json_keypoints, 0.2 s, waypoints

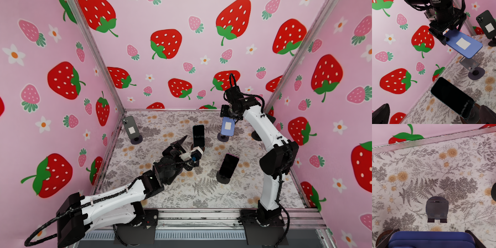R 480 -184 250, 56 -9 -83, -19 -98 -2, 71. L 243 44 296, 83 -56 -7, -47 -63 -62, 95. Camera -114 70 888, 63 0 -77, 0 -100 0
{"right": {"points": [413.1, -172.3, 349.7, 488.3, -138.6, 251.2, 471.1, -228.4, 249.8]}, "left": {"points": [143.5, 110.3, 303.6, 216.1, 7.7, 260.0, 270.0, 79.7, 331.3]}}

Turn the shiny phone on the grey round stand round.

{"right": {"points": [414.9, -174.9, 342.8, 486.2, -149.4, 241.5, 470.4, -227.7, 242.1]}, "left": {"points": [143.6, 110.4, 303.6, 215.9, 7.4, 259.7, 270.3, 80.2, 331.7]}}
